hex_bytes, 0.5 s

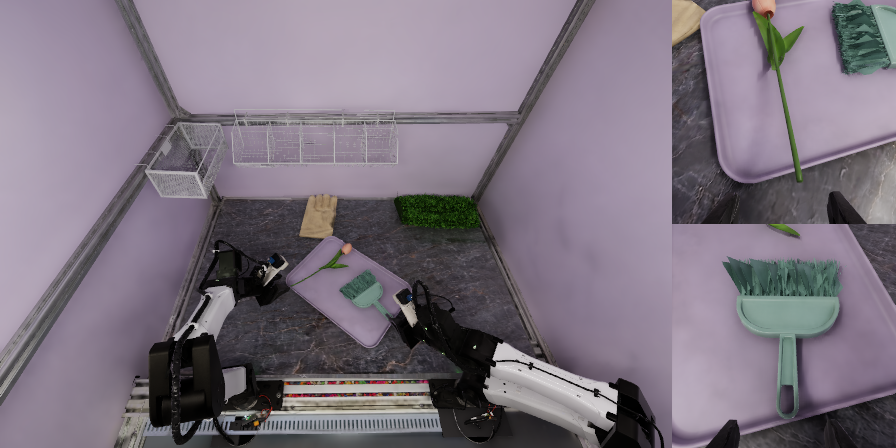R 186 795 304, -46 65 60, 79 0 61, 48. L -168 785 406, 63 65 43, 58 -2 -82, 48. Camera 888, 0 77 64, 100 0 0

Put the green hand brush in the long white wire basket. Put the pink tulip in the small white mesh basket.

75E80AA607E77EC81687083F8449D48A96EA75C86E
